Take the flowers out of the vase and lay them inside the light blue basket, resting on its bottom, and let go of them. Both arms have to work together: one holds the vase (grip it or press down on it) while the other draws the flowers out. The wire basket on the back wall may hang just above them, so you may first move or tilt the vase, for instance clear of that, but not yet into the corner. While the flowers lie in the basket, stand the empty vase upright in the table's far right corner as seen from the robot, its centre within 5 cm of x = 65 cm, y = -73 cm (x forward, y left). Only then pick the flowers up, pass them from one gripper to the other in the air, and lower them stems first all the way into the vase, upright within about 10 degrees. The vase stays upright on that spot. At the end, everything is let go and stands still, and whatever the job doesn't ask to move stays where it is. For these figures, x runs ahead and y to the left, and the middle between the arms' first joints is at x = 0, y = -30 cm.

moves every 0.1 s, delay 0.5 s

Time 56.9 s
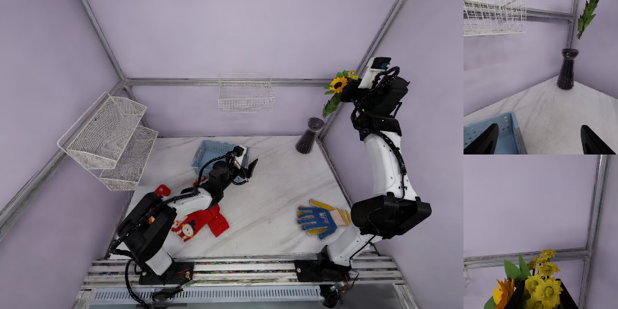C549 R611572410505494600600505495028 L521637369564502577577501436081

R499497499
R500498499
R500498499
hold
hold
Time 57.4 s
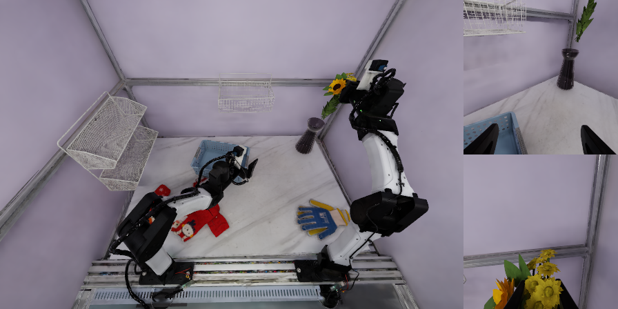C549 R613576412506495600600507494028 L521637369564502577577501436081

R500500501501500500490
R500500503502500500490
R501511509501500500490
R501523515498500501490
R501539521494500502490
R501549524491500503490
R501554525488499503490
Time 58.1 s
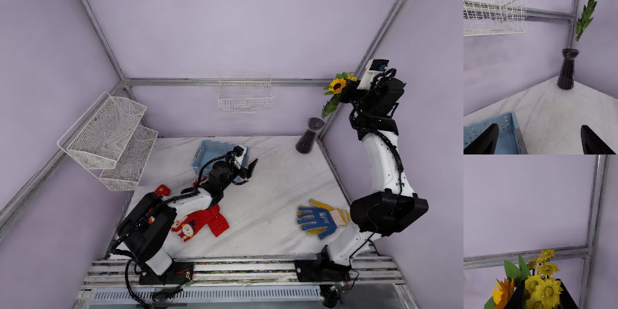C549 R613575412506494600600507494028 L521637369563502577577501437081

R502554525486499503490
R502551525486499502490
R501549526485499502490
R500543525488499501490
R500540524490499500490
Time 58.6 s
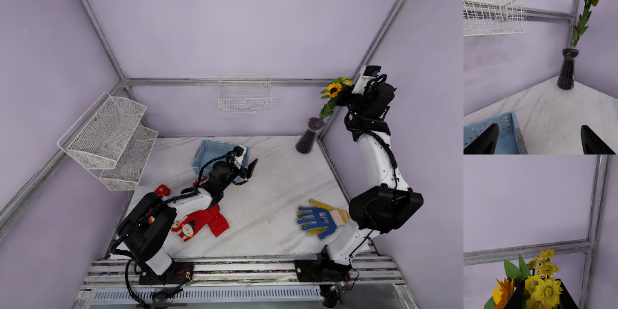C549 R614584417507498600599508493028 L521637369563502577577501437081

R500538521494499499490
R499535519496499499490
R497536515
R497539513
R497545510499499498490
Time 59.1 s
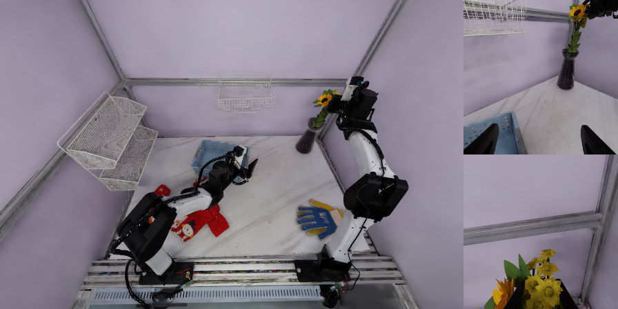C549 R616602428507512599599510492028 L521637369563502577577501437081

R496545508
R496541506499499498490
R495536504499499498490
R494529503498499498490
R494526502497498499490
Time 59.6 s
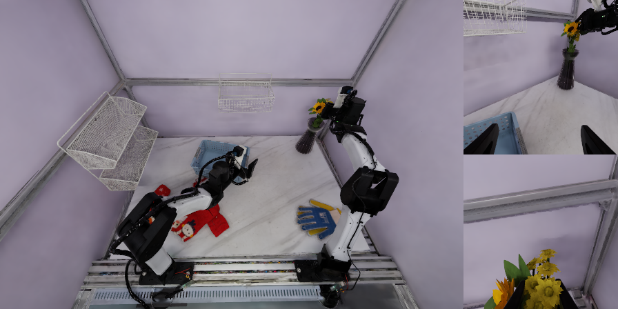C549 R617617433507518598599511491028 L521637369563502577577501437081

R494520502497498499490
R493517501496498499490
R493514501497498499533
R493513501497498499533
R493513501497498499522
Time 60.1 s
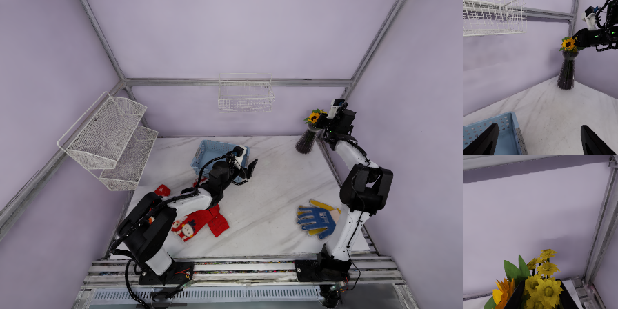C549 R618632433507521597599511490028 L521637369563502577577501437081

R494514501496498499500
R493515501496498499500
R493515501496498499500
R492508492498497498505
R491500483500497498505
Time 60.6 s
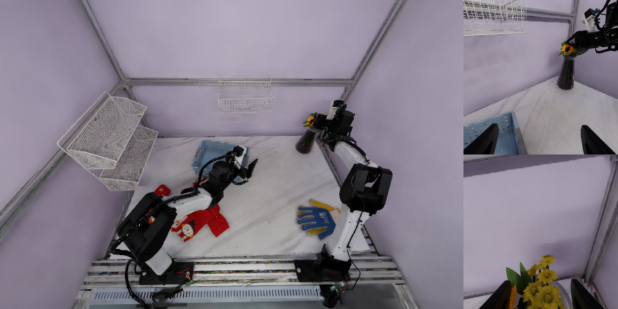C549 R618633433507521597599511490059 L521637369563502577577501437081

R491490458500497499513
R490471436501497500511
R491467426500498501515
R493463428501498500510
R500466446502500500508
R504476461502501500500
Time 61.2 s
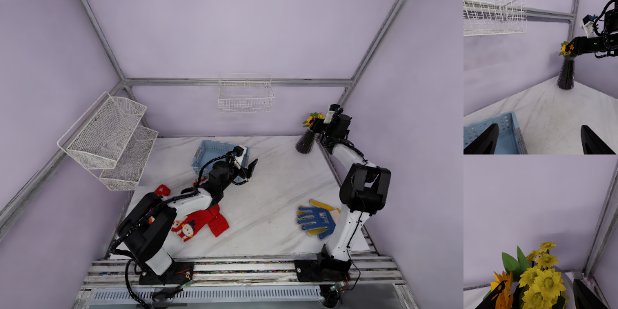C549 R616639431507524597599510491066 L521637369563502577577501437081

R503488480
R501498489
R501498493
R501495494
R501495494
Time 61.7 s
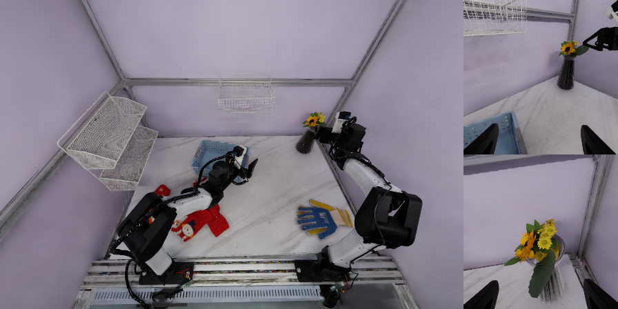C549 R613629406506524597599510492085 L521637369563502577577501437081

R501494494
R501494494
R501494495
R500495497
hold
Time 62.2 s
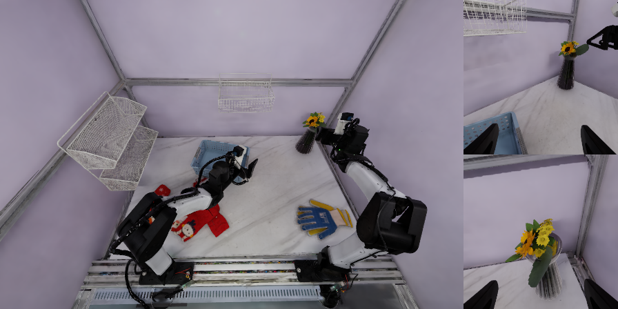C549 R613629404506524597599510491086 L521637369563502577577501437081

hold
hold
hold
hold
hold
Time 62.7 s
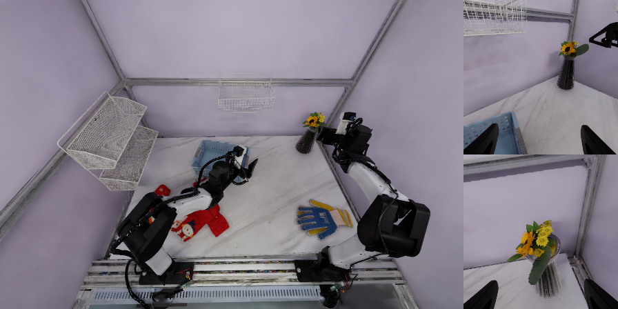C549 R614627402506524597599510492086 L521637369563502577577501437081

hold
hold
hold
hold
hold
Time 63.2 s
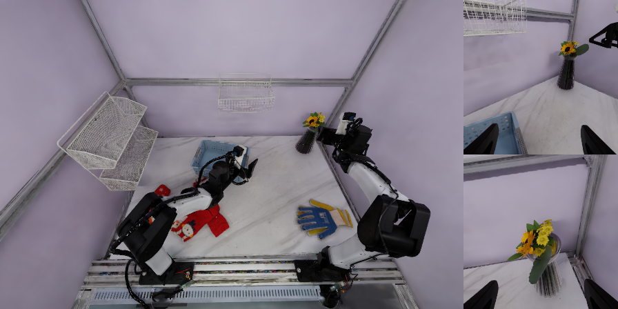C549 R614627402505524597599510492086 L521637369563502577577501437081

hold
hold
hold
hold
hold
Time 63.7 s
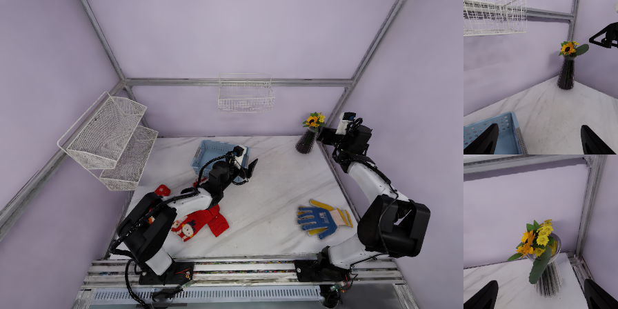C549 R614627402505524597599510492086 L521637369563502577577501437081

done
